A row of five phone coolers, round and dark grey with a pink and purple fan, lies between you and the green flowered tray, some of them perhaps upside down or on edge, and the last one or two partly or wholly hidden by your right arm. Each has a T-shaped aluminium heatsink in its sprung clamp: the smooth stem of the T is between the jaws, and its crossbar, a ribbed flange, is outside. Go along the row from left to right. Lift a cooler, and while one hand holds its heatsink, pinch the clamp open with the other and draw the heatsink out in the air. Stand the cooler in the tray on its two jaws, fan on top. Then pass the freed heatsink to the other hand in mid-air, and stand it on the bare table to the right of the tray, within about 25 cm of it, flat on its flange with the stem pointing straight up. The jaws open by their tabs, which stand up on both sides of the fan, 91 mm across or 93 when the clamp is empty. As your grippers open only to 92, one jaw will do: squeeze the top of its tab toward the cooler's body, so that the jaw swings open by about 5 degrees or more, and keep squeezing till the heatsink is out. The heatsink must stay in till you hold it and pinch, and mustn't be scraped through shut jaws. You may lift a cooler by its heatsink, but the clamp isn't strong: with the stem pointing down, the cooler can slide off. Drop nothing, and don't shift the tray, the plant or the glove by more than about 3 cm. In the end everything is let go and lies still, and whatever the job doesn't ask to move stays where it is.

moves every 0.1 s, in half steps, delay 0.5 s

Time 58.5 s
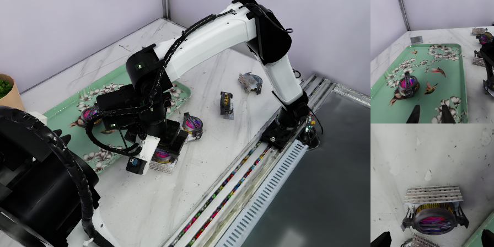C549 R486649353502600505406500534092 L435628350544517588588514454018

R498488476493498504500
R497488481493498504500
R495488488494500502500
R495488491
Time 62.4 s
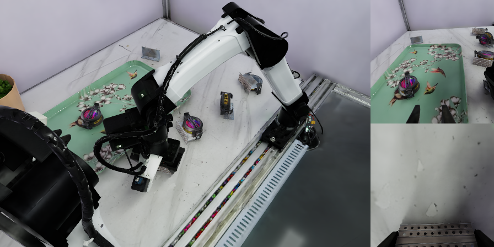C549 R486663350500600503404499529075 L435628350544517588587514454018

R498432501
R491410505496510501490
R480392507491520505490
R473404515487534500490
R473418524486546496490
R471436530485554492490
R472456529485556486490
R478476524484554482490
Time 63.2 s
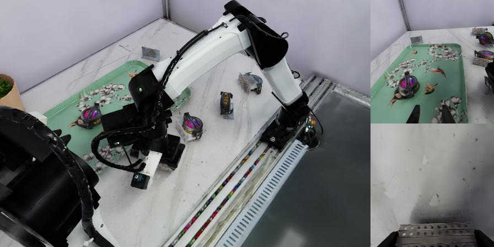C549 R487659350502600504404501529075 L435628350544517588587514454018

R480482520482554479490
R482476519480554480490
R478470517479554481490
R478468517476554481490
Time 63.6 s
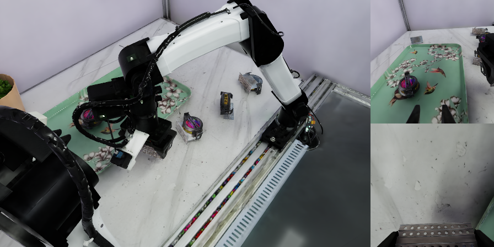C549 R480646353501600496412503547075 L435628350544517588587514454018

R479470515473554481490
R481472514470552481490
R482470513470552481490
R479468510467550483490
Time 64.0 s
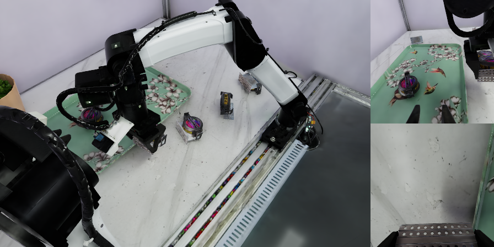C549 R475645357507599488427513567075 L435628350544517588587514454018

R478468508466550485490
R477466507463550487490 L501500502500500500512
R472466508461550489490 L504502505500500500512
R467464508459550493490 L509502508500500500507
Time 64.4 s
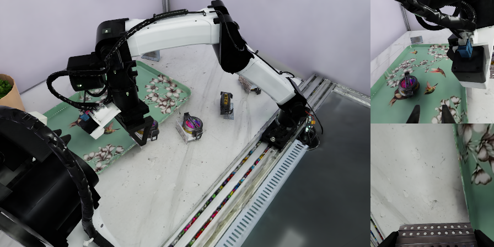C549 R471643361509597477444524579075 L435628350544517588587514454018

R461464507458548497490 L513506509
R456466507456548501490 L522510516
R454460508456548504490 L523512520
R450442509457548511490 L525514526
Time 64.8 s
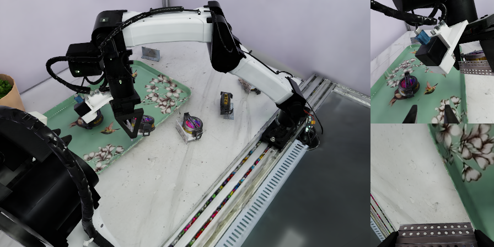C549 R467641365508592461468539586075 L435628350544517588588514454026

R443420510456548519490 L525512532
R440404510458544525490 L521512537
R440402510461538526490 L516508537
R446410507467530523490 L508504533503496503500
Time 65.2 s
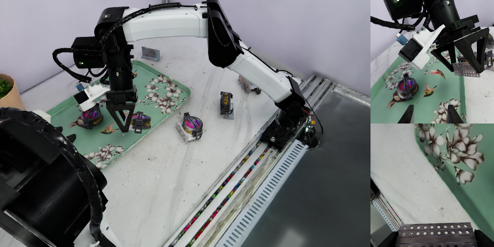C549 R464642368504584446492554584075 L438628351544516588587514454029

R456420504472524519490 L504502529504494505500
R466428500476518518490 L502502527504496505500
R470426499479514518490 L502502524502496506500
R472422501480512520490 L501502523501496504500
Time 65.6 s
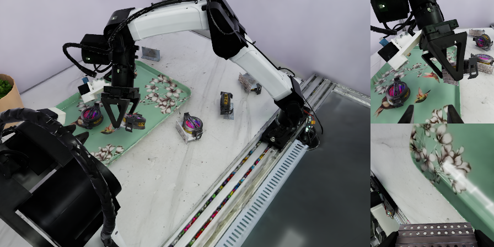C549 R459642372491576435511565575075 L443630355546517587587512452029

R471420504480512520490 L504508520
R474420507482512519490 L506512519
R478422506484508519490 L503514513
R483424502487506519490 L499514508
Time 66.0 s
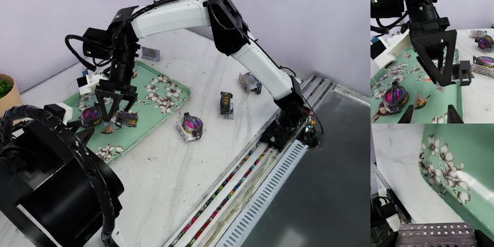C549 R455641373482570431519571567075 L445630359545516588587513453029

R486426499487502519490 L497514505
R487428498487502519490 L498516504
R487428498489502520490 L500516503
R486428499490502519490 L500516503
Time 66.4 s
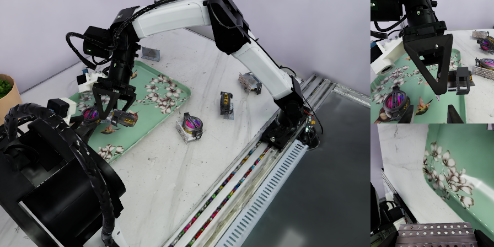C549 R453640374478567429522574563075 L446629362545516588587514453029

R489436499492500518490 L500512503
R490454498493500514490 L500506503
R492478499497500508490
R492492499
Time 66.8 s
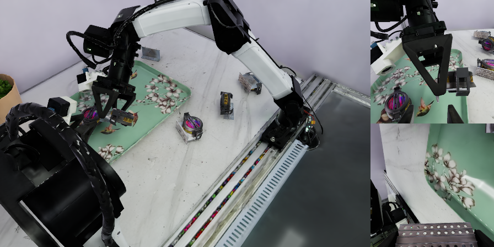C549 R452640374477566429523575562075 L446629362544516588588515454029

R496498501
hold
hold
hold
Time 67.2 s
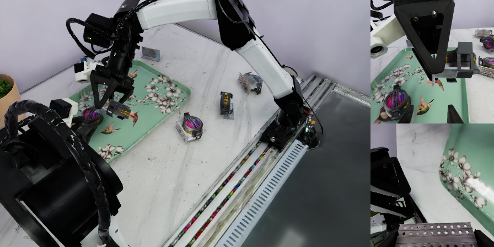C549 R451631374472561426518579558075 L446631363543517589588514455029

R498504501
hold
R500504500
R500506500
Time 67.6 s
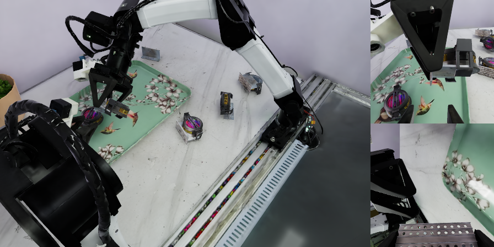C549 R451630374471560426517580558075 L446631363543517589588515455029

R500506500
R500506500
R500506500
R500506500
R500506500
R500506500
R500506500
R500506500
R501506502 L503502503
R501506502 L505502509501502502500
R501506502 L509502519
R501506502 L509500529504502505500
R501504502 L507496536505500506500
R500504500 L506494537505498509500
R500504500 L499490533505496509500
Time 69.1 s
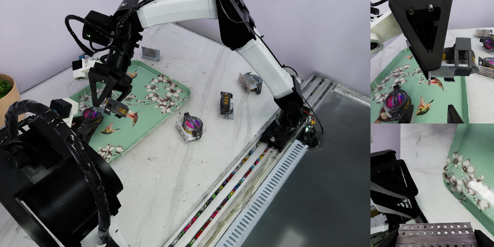C549 R450630374470560426516580558075 L446631363543517588588514454029

R501504502 L496488530507496508500
R501504502 L492488528505496506500
R500504500 L494490526505496506500
R500504500 L494486526507496508500
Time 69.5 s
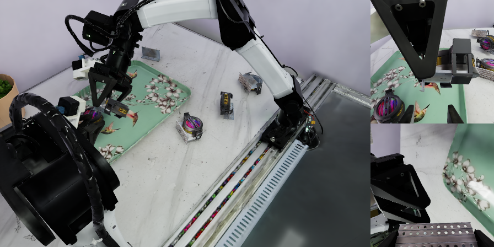C549 R450630374470560426516580558075 L450633367546517587586513451029

R500504500 L491482526507496508500
R500504500 L491482526507496508500
L487482522507496508500
L486480517509496508500
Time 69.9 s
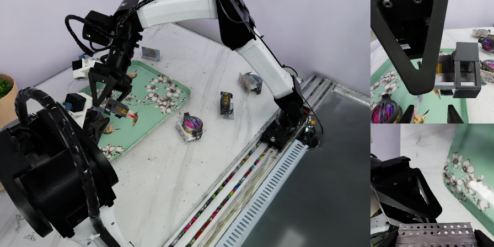C549 R450630374470560426516580558075 L452634370546518587586513451029

L483478514509496508500
L485478513509498508500
L486480512508498509491
L486480512507498508491
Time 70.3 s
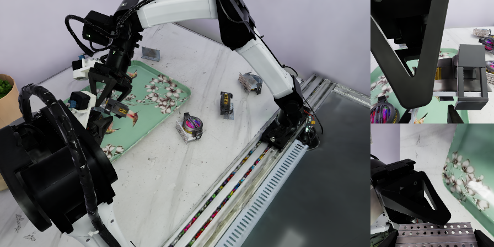C549 R450630374470560426517580558075 L453635372546519587586512451029

L488482510507498508495
L491488508505498506500
L495494504
L498496501
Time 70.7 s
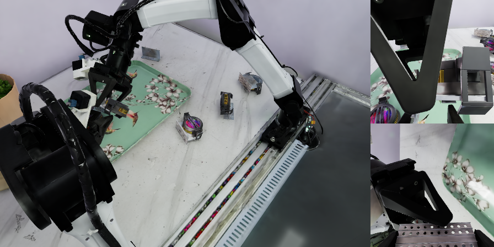C549 R450630374470560426517580558075 L453635373546518587587513452028

L500498500500500500479
L500498500500500500479
L500498500500500500493
hold
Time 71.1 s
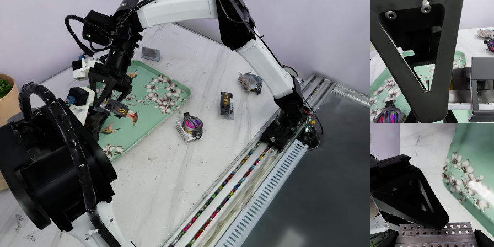C549 R450630374470560426517580558075 L451633374545517588587516453021

hold
hold
hold
hold
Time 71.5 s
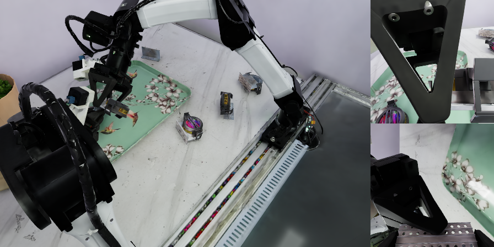C549 R451630374471560426517580558075 L451633374544517588587517453002

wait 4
R500500500500500500518
R500500500500500500518
R500500500500500500517
hold
hold
hold
R504494507
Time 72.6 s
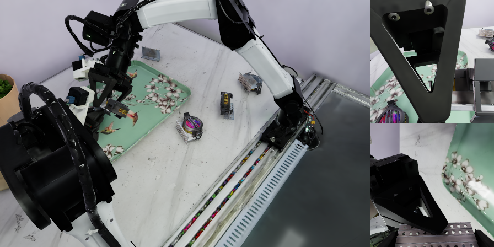C549 R450630374470560426517580558083 L451633374544517588587517453002

R507488518
R513474534
R520464551
R531458566501498510500
R540458571502496517500
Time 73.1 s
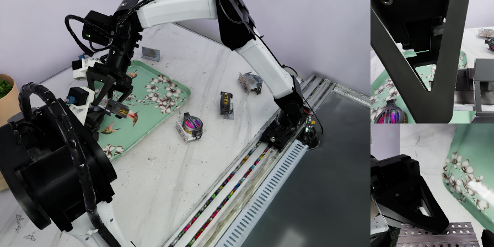C549 R450630374470560426517580558092 L451633374544518588587516453002

R538468547500494516500
R541456538501490528500 L498496501503500500498
R543440534504486544500 L500496503503498497498
R545432543504486557500 L498494507505492493498
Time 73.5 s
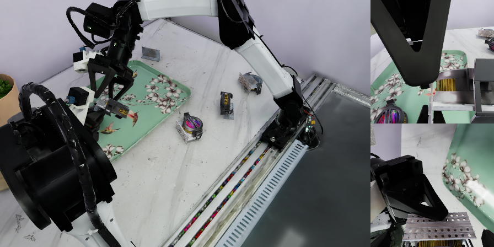C549 R451626379469561427516579559092 L451633374544518588587516453002

R539426554507486566500 L501496510502488487498
R533430556508486570500 L500502513500480482498
R528438547507486566500 L498508513497474479498
R521450524505486551500 L494512511497476481498
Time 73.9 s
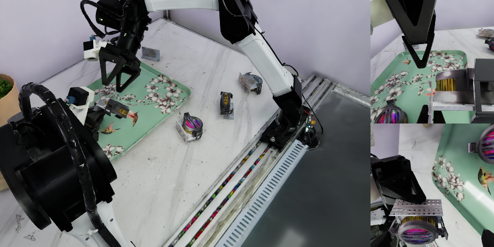C549 R455626389467560427512579560092 L451633374544517588587516454002

R507462499505488543500 L487510516499470477498
R497470481504488539500 L484508522499464472498
R499472480502492530500 L484508524500458466498
R498468486502494524500 L481504524501456467498
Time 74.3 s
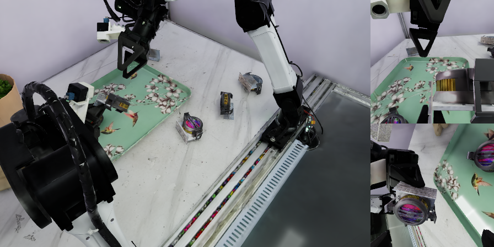C549 R461621397458554427493578562092 L452629376542513590588516456002

R501464486500496518500 L478502517502462475498
R505464485500496516500 L475502514503464476498
R510464484498496513500 L474504512503464476498
R510466484498496510500 L478506511502466477498
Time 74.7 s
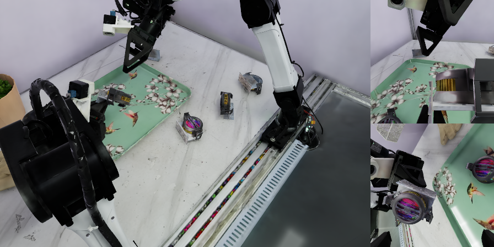C549 R462620401451547427476574563092 L453629379533509594594506466002

R509470487499496508500 L479506513502466477498
R505482490500498506500 L476502512502464477498
R503496497 L477504507503470482498
R500506500 L477508501502476487498
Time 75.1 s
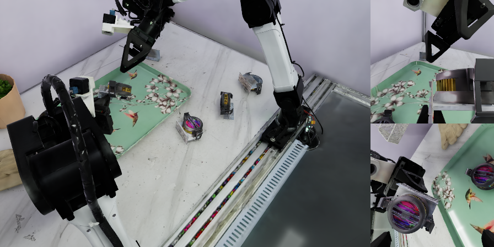C549 R461620401449545427472572564092 L453627382522505598598495479002

R500506503 L476508494502480493498
R500506503 L481510493502484496498
R498506501 L485512495502488499498
R498506501 L488510495502490499498
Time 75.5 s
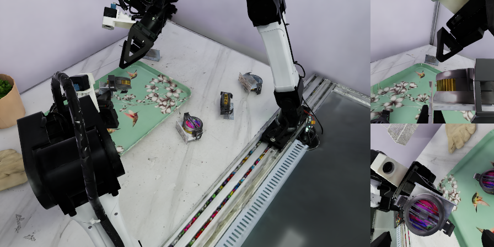C549 R462615399448543426467570563092 L453627385511504599598485489002

R498506501 L490508495500492500498
R498506501 L495502497
R498506501 L496498498
R498506501
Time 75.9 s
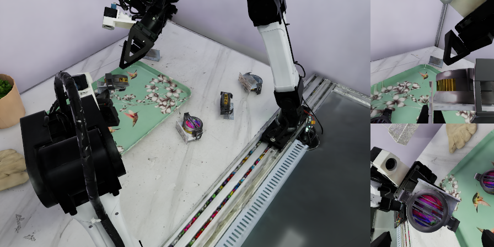C549 R462615399448542426467570563092 L451627385506503600598482495002

R498506501
R498506501
R498506501
R498506501
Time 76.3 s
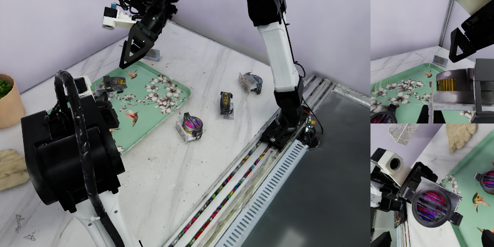C549 R462615399448542426467570563092 L450628385502503600598481499002

R498504501
R500504503
R498504501
R498504501
R500504500
R500504500
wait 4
R497504497
R493504492498502501500
R490512482498502504500
R488516474497504505500
R483508468498504510500
R479490470499504514500
R479470479503504519500
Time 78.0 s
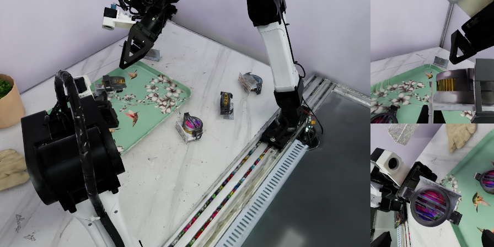C549 R462615399448542426468571563092 L450628385502503600598481499002

R478458484504504520500
R482456489506504519500
R484460487506502516500
R485466486506502513500
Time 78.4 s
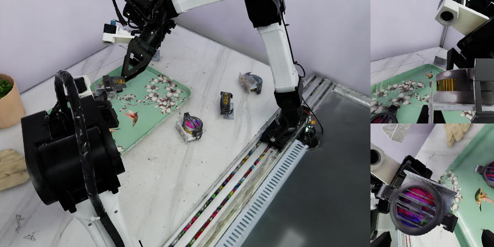C549 R461624395449542424472575560092 L450628385502503600598481499002

R491466492506502513500
R490472495506504510500
R490474495506504510500
R492472497506502510500
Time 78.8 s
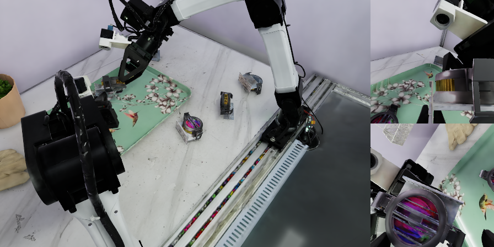C549 R459625391448539424470575559092 L450628385501503600598481499002

R495470497506502510500
R496470501506502510500
R496470501506502510500
R497470503506502510494
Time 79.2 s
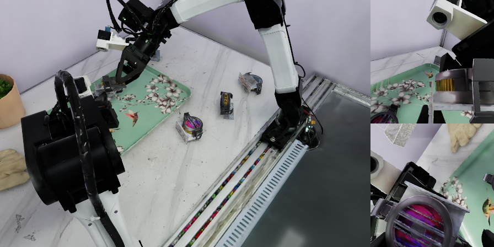C549 R457625390447538424470575559092 L450628385501503600598481499002

R498470501506502510494
R498472501506502510500
R500476500505502509500
R500486500
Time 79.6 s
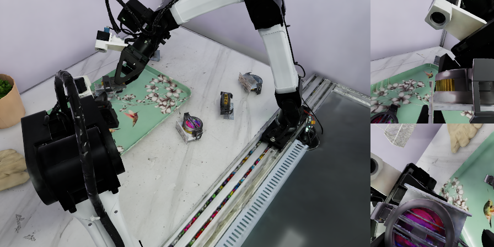C549 R457625389447538424470575559092 L450628385501503600598481499002

hold
R500506500500500497460
R500508500500500497460
R502504496497498497460
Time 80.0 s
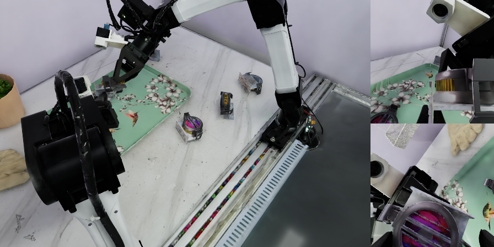C549 R456622389445538426467572561086 L450628385501503600598481499002

R502504499497498497460
R502504499497498497460
R502504499497498497460
R502504499
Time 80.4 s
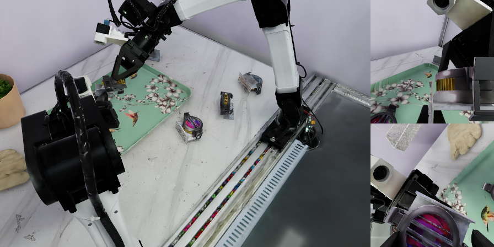C549 R456621389443538427467570563070 L450628385503504600598481498002

hold
hold
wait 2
R499504498
R499504498
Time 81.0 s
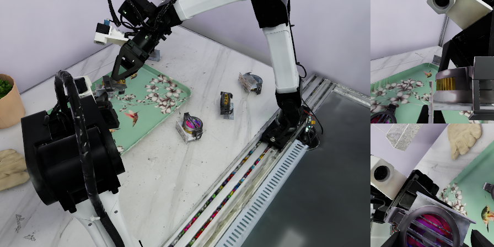C549 R456621389444539427467570563070 L450628385503504600598481498002

R500504500
R500504500
hold
L500496500
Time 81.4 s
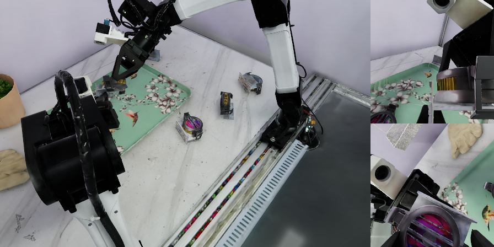C549 R456621389444539427467571563070 L450628385503504600598481498002

L500496500
L498494501
L498496501
L498494501
L500494500
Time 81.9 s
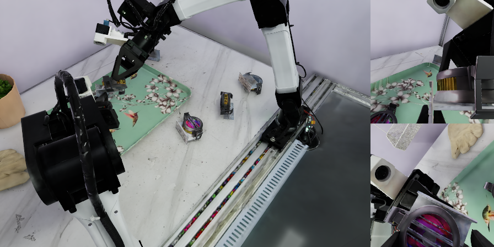C549 R456621389444538426467571562070 L450629385502504600598481499002

L498496501
L498496501
L500496500
L500496500
L500496500
L498496501
L500496500
L500496500
L500496500
L498496501
L500496500
L490498501
L481500503
L464502504
L447506506
L427514505499498496498
R504506499 L418522502495494488498
R506506498 L441524498489490478498
R505506493 L470530496484490466498
R500506500503498500490 L499544493479490460498
R492498507509498508490 L514556488472492455498
R486498520516496513490 L519566486469492455498
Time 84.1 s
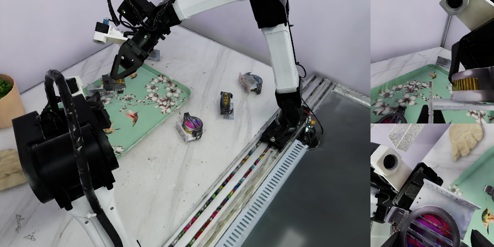C549 R456620390444537426465570562070 L443628385502503600598482499002

R479498531523494517490 L521578485466494455498
R471500543534492521490 L518584484466494458498
R469504550541490523490 L517586486466496461498
R469514562548488525490 L518582487468498467498
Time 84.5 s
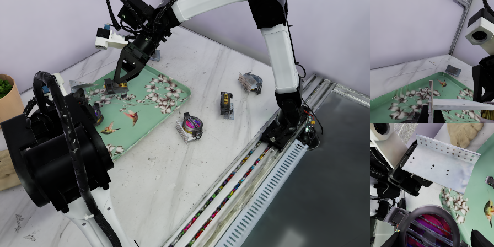C549 R457624389447539425470574560070 L436624384494500600597475506002

R471522573552486524490 L518578487470500471498
R471530580556486523490 L519578489472502474498
R473532582559484523490 L519576489473504478498
R474534580559482523490 L518574490475504480498
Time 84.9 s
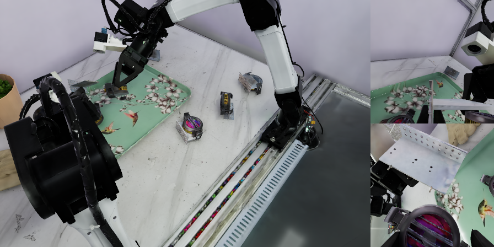C549 R456627390450543425465569563070 L437623383490504599593464511002

R474532580561482521490 L519572491475504480498
R473532582561482521490 L519570491476504481498
R474532583561482521490 L516564491477504483498
R471528583558484521490 L512550492481504487498
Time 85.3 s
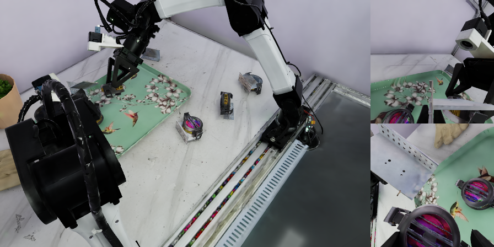C549 R451632397452554431455553572070 L436624383488507599590459514002

R471528583557484520490 L507534496487504491498
R473532579553486518490 L506522498492502494498
R475534572547488518490 L504512499
R480526560537492515490 L503506500
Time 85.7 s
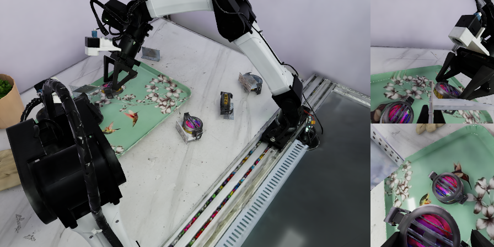C549 R447639406454566441445531577070 L438628382488512599589456516002

R479520550529496515490
R481518543520500514490
R485520537516502513490
R486522536513502509490
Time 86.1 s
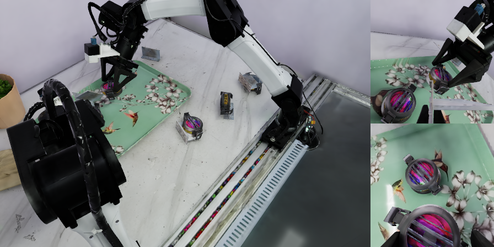C549 R445646413455575451436512576070 L438633381489519598587454518002

R485512534513504509490
R482506534513504512490
R485506534512504511490
R486508533512504511490
